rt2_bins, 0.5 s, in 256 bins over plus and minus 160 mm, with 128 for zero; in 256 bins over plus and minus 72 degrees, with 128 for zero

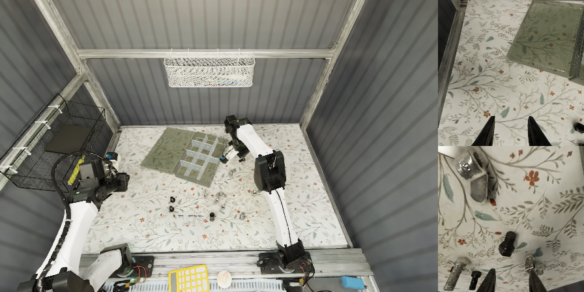R 482 -172 63, 15 -18 -97, 81 58 2, 35. L 294 342 169, 70 0 -72, 0 -100 0, 36. Camera -124 -50 874, 63 -1 -77, -2 -100 -1

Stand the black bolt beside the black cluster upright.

0 128 128 128 128 128 128 161 128 128 128 128 128 128 158
